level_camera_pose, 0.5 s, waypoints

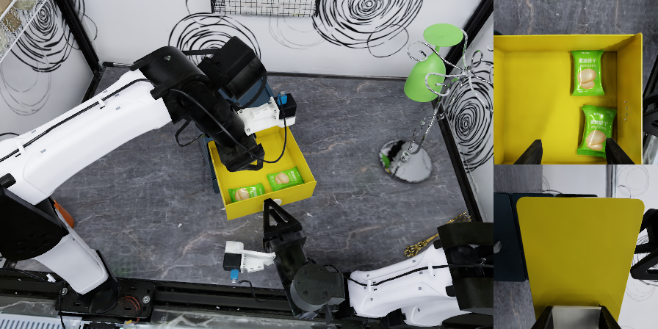R 45 572 268, -32 0 95, -1 -100 0, 36. L 10 499 348, 42 90 12, 31 -2 -95, 55. Camera 763, 0 84 55, 100 0 0
R511643317468500595499400500036 L503625337542590512531498405055

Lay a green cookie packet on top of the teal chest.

R511643317468500595499400500025 L504622338546588514530500405054
